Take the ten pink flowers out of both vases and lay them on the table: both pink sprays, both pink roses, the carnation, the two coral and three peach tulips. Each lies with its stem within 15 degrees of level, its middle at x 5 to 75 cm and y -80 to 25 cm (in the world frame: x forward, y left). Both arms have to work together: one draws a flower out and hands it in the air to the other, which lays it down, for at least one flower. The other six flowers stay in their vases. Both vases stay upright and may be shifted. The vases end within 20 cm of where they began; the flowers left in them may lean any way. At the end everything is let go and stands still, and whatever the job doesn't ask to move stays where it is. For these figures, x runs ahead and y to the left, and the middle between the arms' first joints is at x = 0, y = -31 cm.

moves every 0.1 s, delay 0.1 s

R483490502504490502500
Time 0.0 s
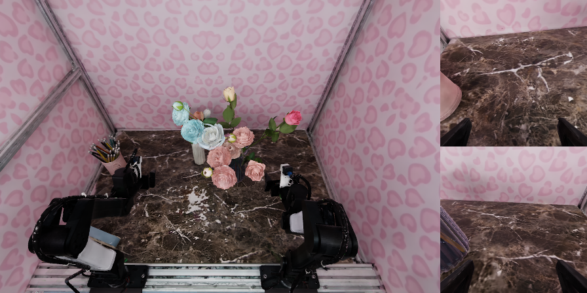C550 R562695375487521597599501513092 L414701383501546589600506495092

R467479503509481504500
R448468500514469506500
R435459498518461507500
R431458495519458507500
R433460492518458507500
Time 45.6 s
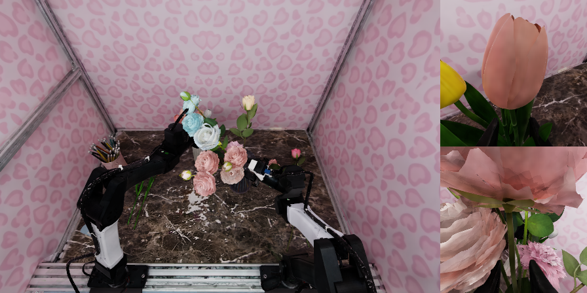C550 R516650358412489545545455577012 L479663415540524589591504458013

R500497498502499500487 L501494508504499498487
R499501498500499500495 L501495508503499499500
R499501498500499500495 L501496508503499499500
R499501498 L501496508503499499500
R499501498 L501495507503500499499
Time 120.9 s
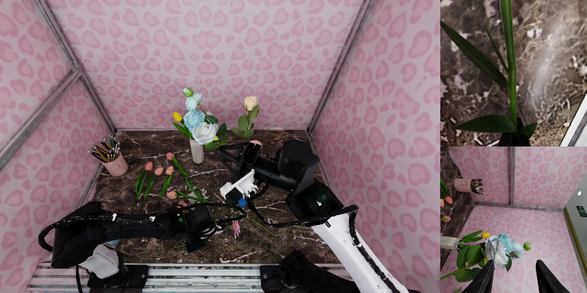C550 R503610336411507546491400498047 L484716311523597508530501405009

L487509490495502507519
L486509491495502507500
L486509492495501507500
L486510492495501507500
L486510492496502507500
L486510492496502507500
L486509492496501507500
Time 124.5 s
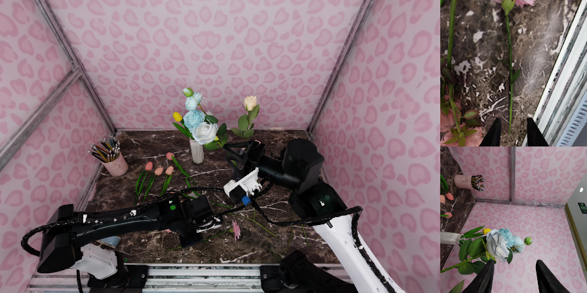C550 R509609338414507550491400499047 L481696309517598504529499404028

R541491491500502500500
R534498493500502499500
R520505498499500499500
R511508502498501499500
R502507501
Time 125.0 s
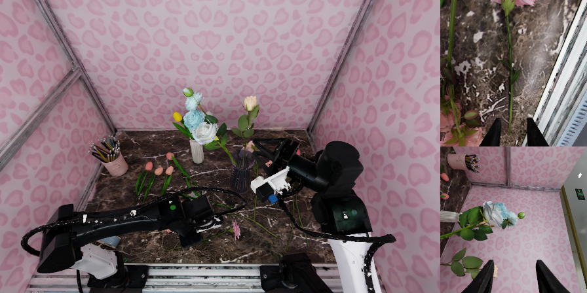C550 R525604338420504560493400497047 L481696309517598504529499404028

R499507500
R498507500
R498507500
R498507500
R498507500
R499507500
R499507500
R499505500
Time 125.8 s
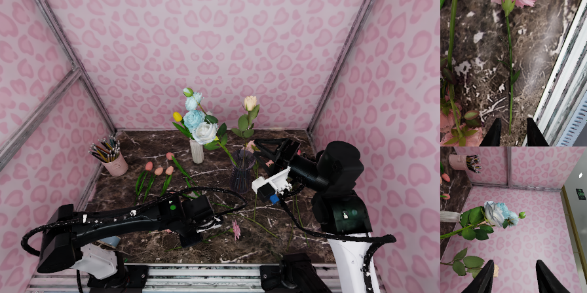C550 R525605337419505558493400498047 L481696309517598504529499404028

R500503500
hold
hold
hold
hold
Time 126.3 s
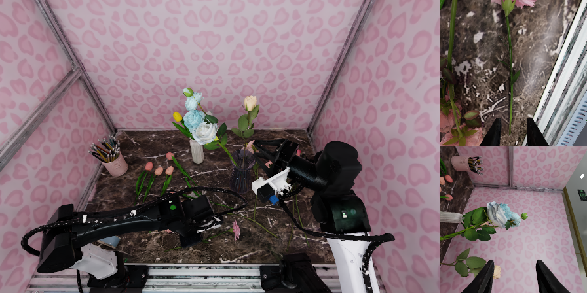C550 R525606337419506558492400499047 L481696309517598504529499404028

hold
hold
hold
hold
hold
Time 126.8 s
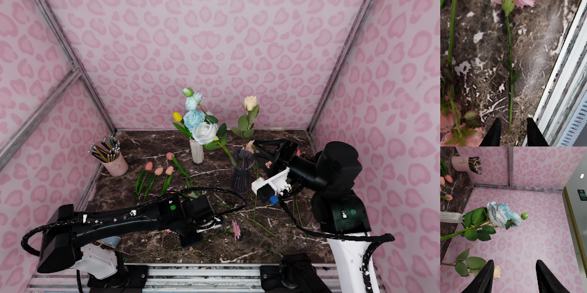C550 R525606337419506558492400499047 L481696309517598504529499404028

hold
hold
hold
hold
hold
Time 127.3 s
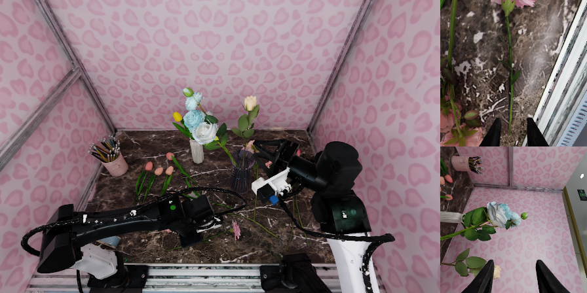C550 R525606337419506558492400499047 L481696309517598504529499404028

done
